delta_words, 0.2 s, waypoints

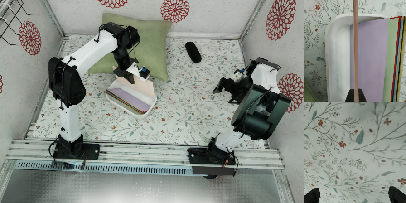R 333 733 435, -34 93 15, 86 37 -35, 93. L -92 676 484, 21 96 -20, -54 -5 -84, 1. Camera 839, 0 87 49, 100 0 0

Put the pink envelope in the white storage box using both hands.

R left 1 tipaway 0 open 1 L right 6 down 72 away 25 tipnear 3 cw 1 tipleft 9 close 1
